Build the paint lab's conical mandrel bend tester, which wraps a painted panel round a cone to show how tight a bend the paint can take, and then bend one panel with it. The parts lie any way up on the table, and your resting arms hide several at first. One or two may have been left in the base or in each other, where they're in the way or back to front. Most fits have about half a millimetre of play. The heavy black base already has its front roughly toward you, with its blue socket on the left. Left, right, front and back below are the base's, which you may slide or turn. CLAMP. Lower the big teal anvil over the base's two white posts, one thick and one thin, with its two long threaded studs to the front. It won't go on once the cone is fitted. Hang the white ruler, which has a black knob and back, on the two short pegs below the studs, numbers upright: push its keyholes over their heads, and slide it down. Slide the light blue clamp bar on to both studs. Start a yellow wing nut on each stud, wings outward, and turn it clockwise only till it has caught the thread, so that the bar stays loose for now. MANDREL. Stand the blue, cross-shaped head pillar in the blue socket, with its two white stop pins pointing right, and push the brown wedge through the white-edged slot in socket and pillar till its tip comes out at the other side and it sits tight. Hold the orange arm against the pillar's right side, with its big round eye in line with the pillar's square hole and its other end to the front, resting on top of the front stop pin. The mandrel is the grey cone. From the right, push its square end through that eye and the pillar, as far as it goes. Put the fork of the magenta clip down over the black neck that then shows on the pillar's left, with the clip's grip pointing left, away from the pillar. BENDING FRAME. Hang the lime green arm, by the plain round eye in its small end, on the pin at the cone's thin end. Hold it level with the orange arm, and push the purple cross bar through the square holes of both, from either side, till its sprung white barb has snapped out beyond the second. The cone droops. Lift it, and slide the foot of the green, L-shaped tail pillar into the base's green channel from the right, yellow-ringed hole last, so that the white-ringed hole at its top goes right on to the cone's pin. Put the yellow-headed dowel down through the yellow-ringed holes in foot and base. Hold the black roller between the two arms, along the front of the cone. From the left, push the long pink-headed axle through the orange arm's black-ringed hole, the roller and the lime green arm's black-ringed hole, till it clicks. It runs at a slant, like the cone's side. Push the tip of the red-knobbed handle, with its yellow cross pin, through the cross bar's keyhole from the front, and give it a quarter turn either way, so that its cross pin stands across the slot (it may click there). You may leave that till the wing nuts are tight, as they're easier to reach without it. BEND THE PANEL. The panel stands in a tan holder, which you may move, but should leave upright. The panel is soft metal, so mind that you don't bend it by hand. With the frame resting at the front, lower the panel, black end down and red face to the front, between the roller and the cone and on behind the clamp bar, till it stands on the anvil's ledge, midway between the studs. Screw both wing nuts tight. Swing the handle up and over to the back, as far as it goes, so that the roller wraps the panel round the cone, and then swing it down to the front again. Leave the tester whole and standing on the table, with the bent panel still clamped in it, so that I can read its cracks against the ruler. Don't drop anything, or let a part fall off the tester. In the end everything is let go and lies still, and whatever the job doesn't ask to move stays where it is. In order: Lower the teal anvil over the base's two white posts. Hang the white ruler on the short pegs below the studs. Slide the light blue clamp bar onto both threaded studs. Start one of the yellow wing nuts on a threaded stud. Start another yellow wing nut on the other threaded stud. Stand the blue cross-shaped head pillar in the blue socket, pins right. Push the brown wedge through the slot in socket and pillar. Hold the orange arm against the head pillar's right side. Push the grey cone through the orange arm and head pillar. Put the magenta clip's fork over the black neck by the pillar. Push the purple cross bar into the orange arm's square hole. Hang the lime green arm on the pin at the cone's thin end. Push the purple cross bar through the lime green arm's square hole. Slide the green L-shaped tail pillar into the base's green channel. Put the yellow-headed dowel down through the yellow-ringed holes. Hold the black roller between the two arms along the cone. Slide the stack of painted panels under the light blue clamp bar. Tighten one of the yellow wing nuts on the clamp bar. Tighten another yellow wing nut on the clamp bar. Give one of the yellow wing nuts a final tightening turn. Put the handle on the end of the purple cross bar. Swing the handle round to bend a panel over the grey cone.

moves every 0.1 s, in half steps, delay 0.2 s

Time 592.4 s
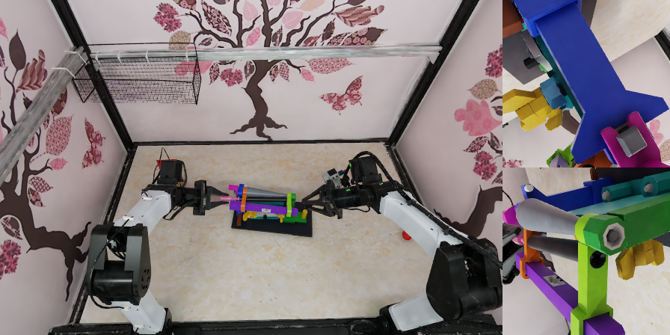C551 R541678363417554515550583476020 L478688373585547523503452588016

L503500502
L505500503500498500490
L510500504
L512500503503500499490
L508502502
L503502502
L506502501
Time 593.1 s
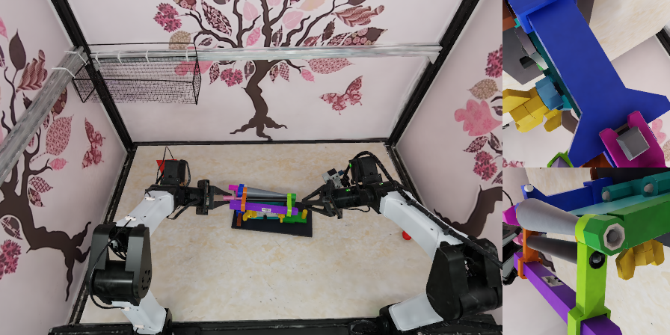C551 R541678363417554515550583476020 L480688373585547523504451587016

L510504499501500498490
L509504501
L509502501
L509502501
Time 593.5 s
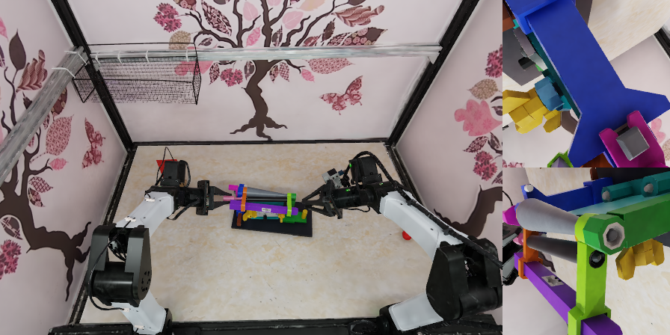C551 R541678363417554515550583476020 L480688373585547524503450586016

L507502500
L509502501
L509502501
L509502501
L509502501
L509502501
L509502501
L509502501
L507502500
L509502501
L504502500
L500500500500500500490
L500500500500500500514
L500500500500500500511
L500500500500500500509
L494502499
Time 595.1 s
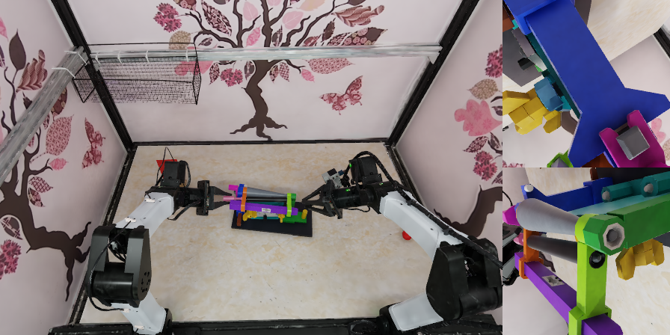C551 R541678363417554515550583476020 L480687373585547525504448586021

L494502499
L494502499
L494504499
L494502499
L494502499
L494502499
L496502500
L496502500
L496502500
L496502500
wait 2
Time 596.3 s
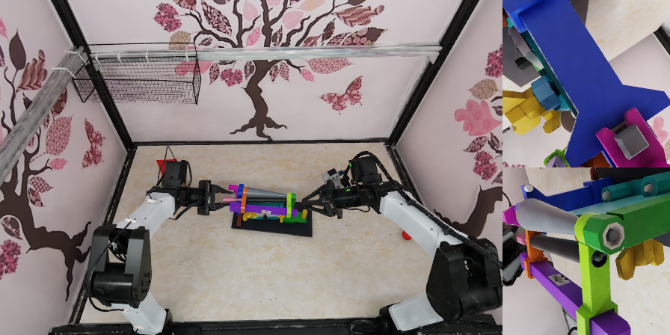C551 R541678363417554515550583476020 L481687373585547525504448585026

hold
hold
hold
L487490494503504499500
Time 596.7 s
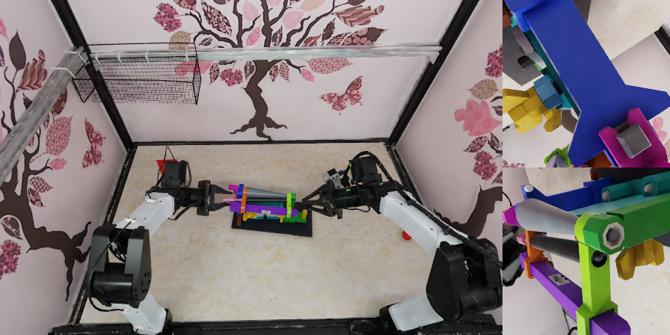C551 R541678363417554515550583476020 L481687373585547524504449586026

L474476489507508500500
L459474487512508503500
L447472491516506508500
L438488509529500522540
L437502523537498532540
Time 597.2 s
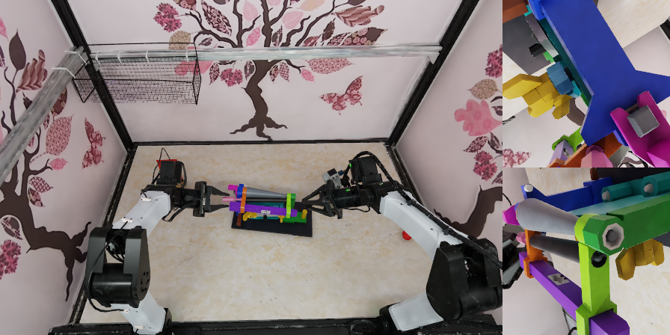C551 R541678363417554515550583476020 L477686370587545521505450586026

L444512534545500541540
L447516545551498547525
L446516554554498549515
L443514559558498552500
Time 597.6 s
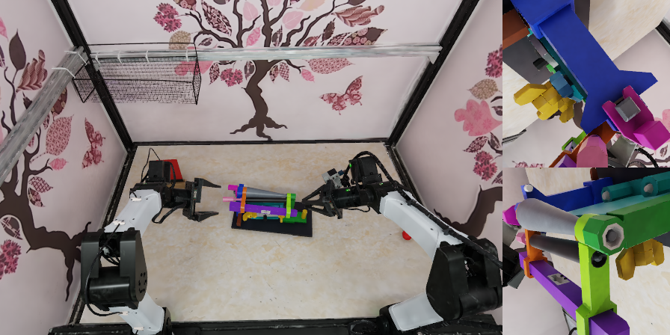C551 R541678363417554515550583476020 L470685371583549525511441580080

L440512564558498554500
L440512564559498557500
L438510563559498557500
L435506564557498556500
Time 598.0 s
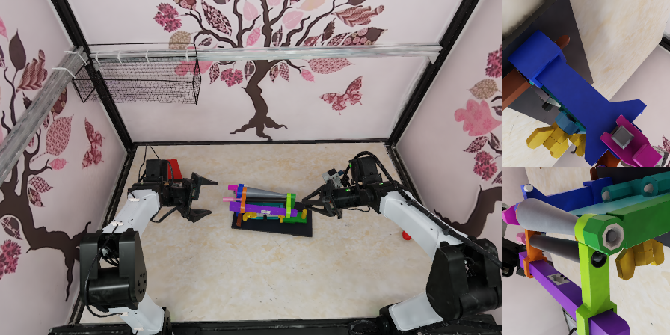C551 R541678363417554515550583476020 L466687375575557534524429566088

L432504562556498558500
L431506559553498558500
L430504558552498560500
L428502557552498560500
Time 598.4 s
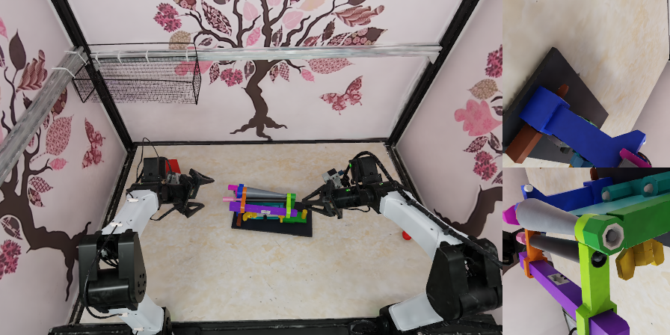C551 R541678363417554515550583476020 L461687381565562544540423549088

L423498556551496562500
L423496556549496562500
L422490555548496564500
L419486556548496564500
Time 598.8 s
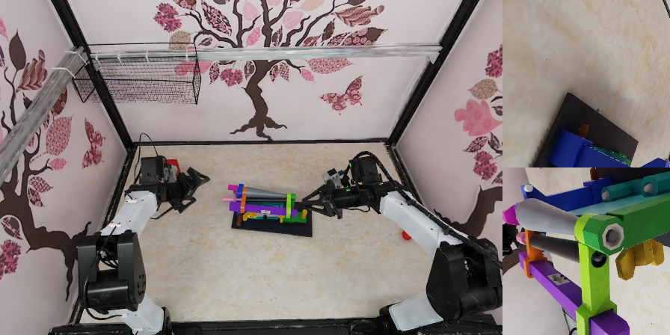C551 R541678363417554515550583476020 L455688385554565553557425534088

L417482555547494566500
L416480554547494566500
L415476551545494568500
L413472550545492568500
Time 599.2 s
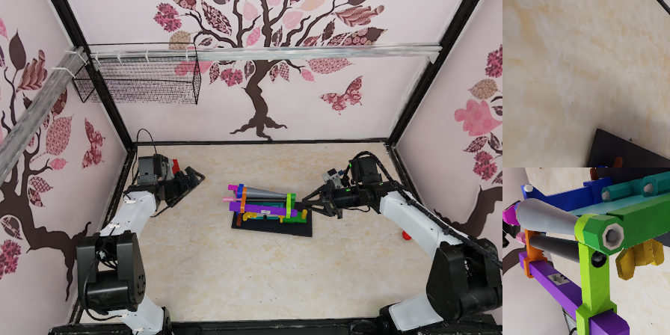C551 R541678363417554515550583476020 L450688389544566561571433522088

L410466548543492568500
L410460548542490570500
L408456547542490570500
L407454544541490572500
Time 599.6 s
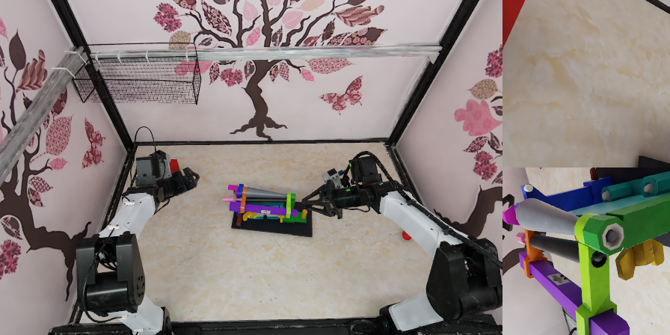C551 R541678363417554515550583476020 L442687393528566570587452510088

L408452540537488570500
L407448537537486567500
L415446532534484560500
L420446528532484552500
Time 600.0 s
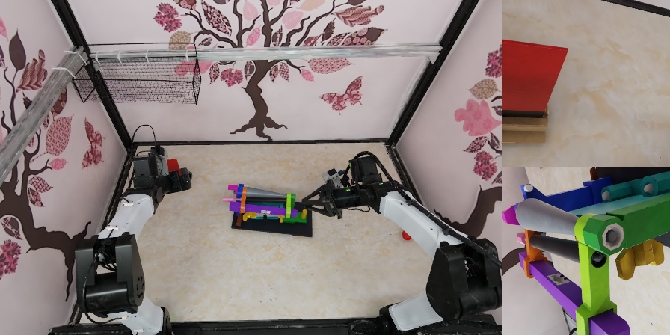C551 R541678363417554515550583476020 L435685396514563577597474504088

L433452534529484541500
L442458537525484532500
L450464540522484525500
L453468539520484521500
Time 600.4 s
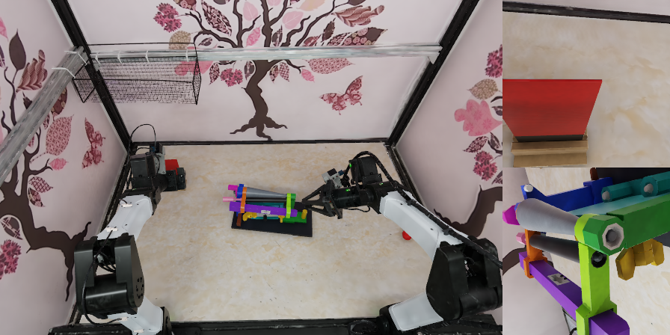C551 R541678363417554515550583476020 L430682398504558581599490502088

L455476538517484518500
L460480539516484517500
L462480540517486515500
L463474538518486516500
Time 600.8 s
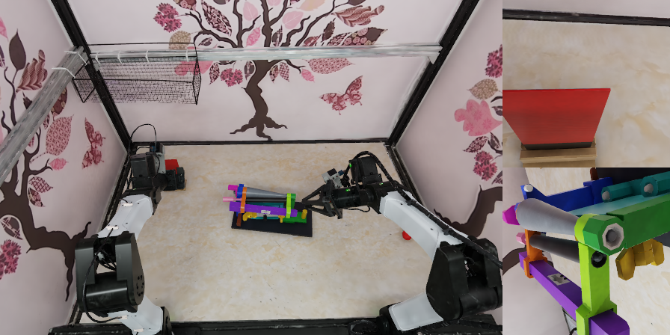C551 R541678363417554515550583476020 L430683399502558582600493502088

L464468536518486516500
L463462534518486516500
L463462534518486516500
L463464534518486516500
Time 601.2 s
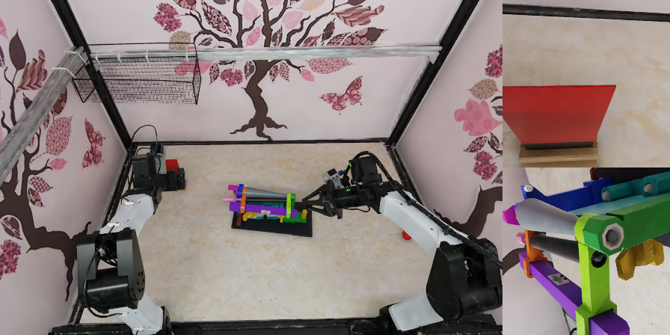C551 R541678363417554515550583476020 L429685400502559581600493502088

L464464532518486516500
L466466529518488513500
L473472521514490511500
L480478514512492507500
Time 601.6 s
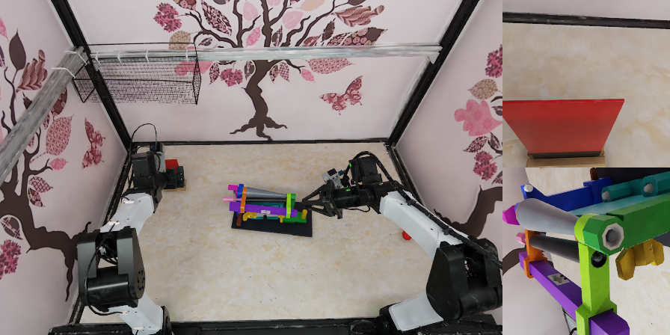C551 R541678363417554515550583476020 L428683401499556583600495504088

L486488508507494504500
L493496503
hold
L501504498
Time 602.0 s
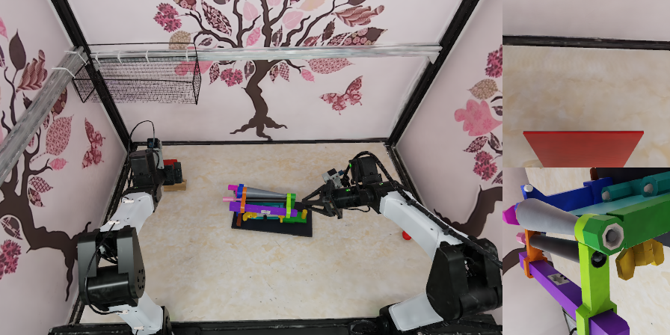C551 R541678363417554515550583476020 L425680404494551586600499508088

L501504498
L501504498
L501504498
L504504498
L504502498
L504504498
L504502498
L504502498
L504508512
L505514526501500498500
L505522538
L506520541
L505506531
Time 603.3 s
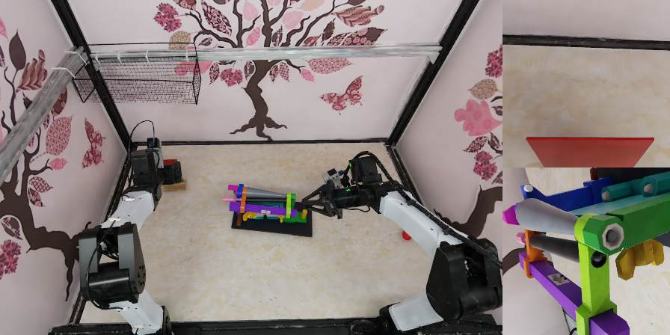C551 R541678363417554515550583476020 L424681405493552585600500508088

L503496530507500500500
L503492530507500500500
L502492527506500501500
L503498523
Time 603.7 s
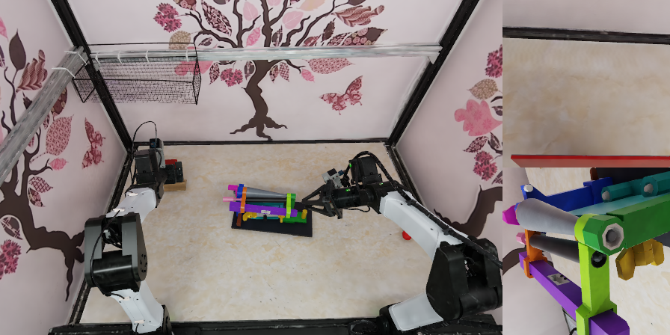C551 R541678363417554515550583476020 L424687409493553584600499509089

L505498519
L504498521
L503498523
L504498524
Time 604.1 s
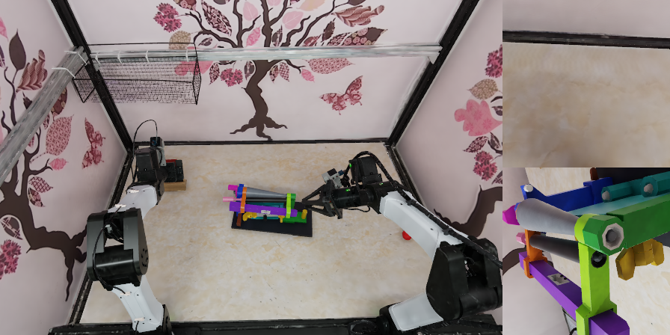C551 R541678363417554515550583476020 L423688412493553584600499509089

L504496521
L504492516
L505490510
L505488510
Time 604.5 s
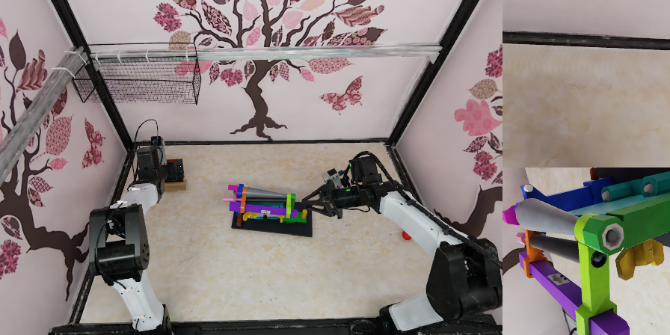C551 R541678363417554515550583476020 L423689414493553584600499509089

L506490509
L505490508
L505492508
L504494505
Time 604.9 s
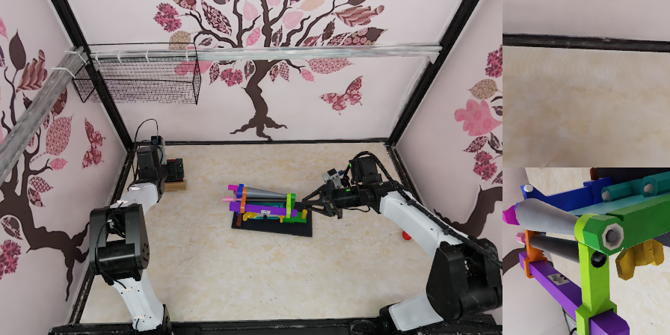C551 R541678363417554515550583476020 L423689415493553585600499509089

L502498504
hold
hold
L500500500498500499495
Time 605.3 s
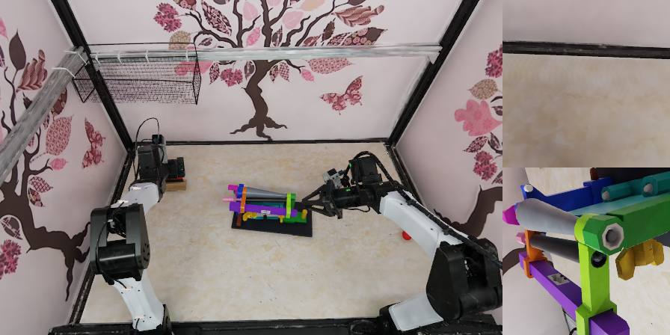C551 R541678363417554515550583476020 L424688416494551586600499508089

L500500500498500499495
L501500498498500499492
L500504496498500499492
L500506496498500499492
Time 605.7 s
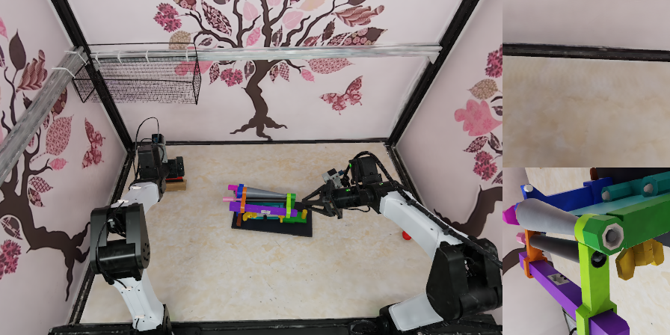C551 R541678363417554515550583476020 L424687416493551586600499508083

L500506496497500501492
L500506496497500501492
L500506496497500501492
L500506496498500499492
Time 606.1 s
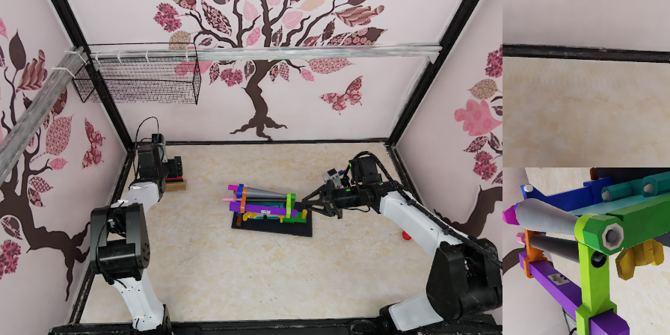C551 R541678363417554515550583476020 L424687416493551586600499508073

L500506496498500499495
L500506496497500501495
L500506496497500501506
L500506496
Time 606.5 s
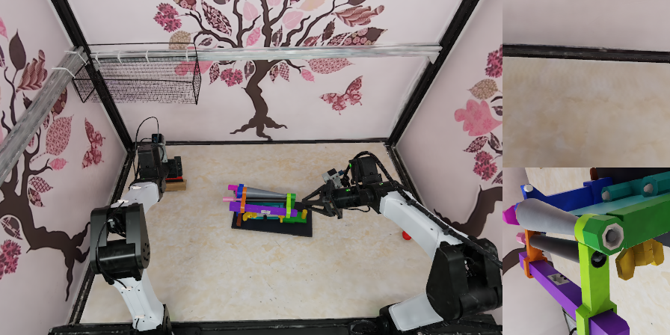C551 R541678363417554515550583476020 L424687416493551586600499508072

L500506496
L500506496
L500506496
L500506496
L500506496
L500506496
L500506496
L500506496
L499506497
L499506497
L499506497
L500488496500500500500
L501470494503500499500
L501466494
L500462496
L499460502
L499458506506500501500
